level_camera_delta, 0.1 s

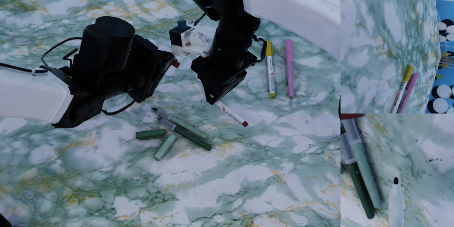R 80 631 398, -14 97 -18, 69 23 69, 9. L -5 608 463, 60 49 64, 34 -87 35, 12. Camera 707, 0 87 50, 100 0 0

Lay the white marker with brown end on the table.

R497483497498497506491 L505506492499499499488
